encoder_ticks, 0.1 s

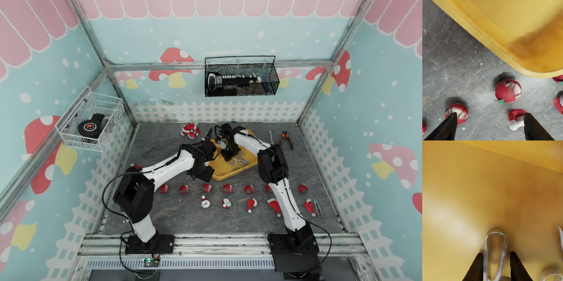R joints 29 143 121 -63 -4 -12, 438 -57 17, 6 8 -100, 65 -76 -2, 26. L joints -40 100 75 -56 -3 -14, 278 90 107, 15 -6 -99, -40 -92 -1, 68. Camera -121 42 884, 63 0 -78, -1 -100 0
2377,3675,3428,1332,2008,1906,26,1598,3182,2906,1410,2011,1888,68

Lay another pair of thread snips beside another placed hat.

2377,3680,3429,1325,1996,1907,20,1679,3227,2959,1426,2056,2094,67
